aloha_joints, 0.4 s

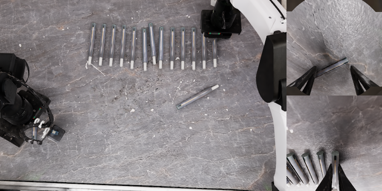R joints 13 143 121 -69 1 16, 466 -199 18, -1 -1 -100, -6 -100 1, 13. L joints -2 88 42 -47 1 117, 221 291 25, -4 -4 -100, -87 48 1, 85. Camera 6 13 838, 33 -1 -94, -2 -100 0
[-0.027, 1.535, 0.740, -0.816, 0.024, 2.049, 0.91, 0.228, 2.494, 2.112, -1.201, 0.009, 0.278, 0.14]

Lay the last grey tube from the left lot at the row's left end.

[-0.027, 1.562, 0.716, -0.759, 0.023, 2.049, 0.91, 0.226, 2.484, 2.070, -1.170, 0.003, 0.274, 0.00]
